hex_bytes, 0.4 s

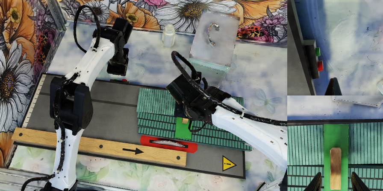R 138 761 329, 3 91 40, 99 3 -15, 47. L -102 813 522, 4 98 18, 15 -18 97, 0. Camera 896, -2 89 45, 100 2 0

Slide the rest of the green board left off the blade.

8027FA8018017FE8017C48107FE8047FD8097FBFFF
